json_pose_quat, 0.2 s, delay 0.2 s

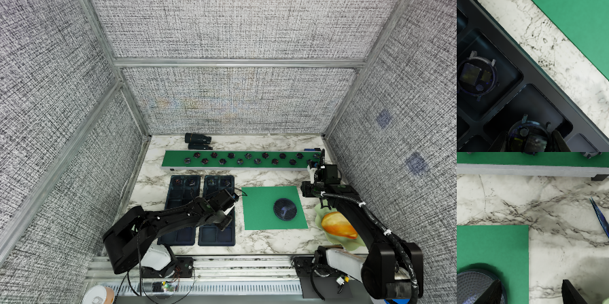R 297 -304 115, 55 0 -84, 0 -100 0, 52. L 187 82 40, 25 -27 -93, -70 -71 2, 36. Camera -131 69 885, 64 -1 -77, -1 -100 1
{"right": {"position": [0.297, -0.304, 0.115], "rotation": [0.002, 0.958, 0.002, 0.287], "gripper": 0.052}, "left": {"position": [0.187, 0.082, 0.040], "rotation": [0.078, 0.910, -0.371, 0.168], "gripper": 0.036}}

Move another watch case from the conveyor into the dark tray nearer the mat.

{"right": {"rotation": [0.002, 0.958, 0.003, 0.287]}, "left": {"position": [0.192, 0.079, 0.046], "rotation": [0.076, 0.910, -0.363, 0.185], "gripper": 0.026}}
